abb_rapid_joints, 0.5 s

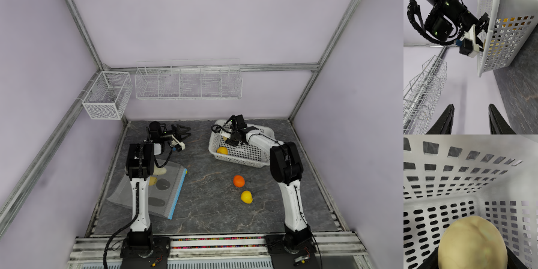R joints 20 133 104 -25 2 -54, 555 -109 60, 58 18 -79, 79 -34 50, 65. L joints -1 140 88 54 77 88, 532 135 139, 22 -97 0, -1 0 -100, 43. Camera -116 78 886, 64 -2 -77, -2 -100 0
T_ROB_R: MoveAbsJ [19.5,132.7,104.4,-24.7,1.7,-54.1], vmax, fine, tool0;
T_ROB_R: g_MoveTo 64.7;
T_ROB_L: MoveAbsJ [-0.7,140.0,88.0,53.6,76.5,88.3], vmax, fine, tool0;
T_ROB_L: g_MoveTo 42.8;

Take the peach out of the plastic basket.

T_ROB_R: MoveAbsJ [19.3,129.0,103.8,-23.9,0.1,-54.9], vmax, fine, tool0;
T_ROB_R: g_MoveTo 60.4;
T_ROB_L: g_MoveTo 43.9;
